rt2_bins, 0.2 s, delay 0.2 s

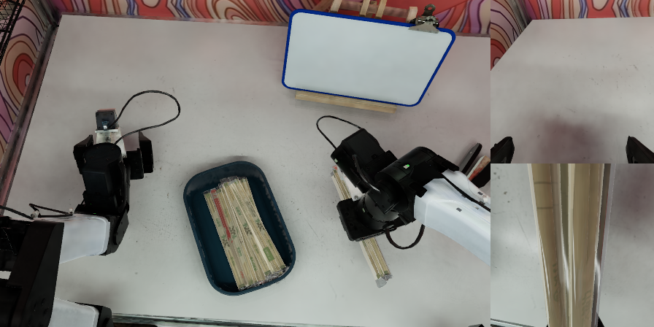R 220 -141 96, 5 -1 -100, 34 -94 3, 20. L 370 331 74, 87 24 -42, 21 -97 -11, 91. Camera -14 58 838, 42 2 -91, 7 -100 1

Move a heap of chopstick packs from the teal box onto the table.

0 128 107 119 128 128 127 208 128 128 128 128 128 128 0
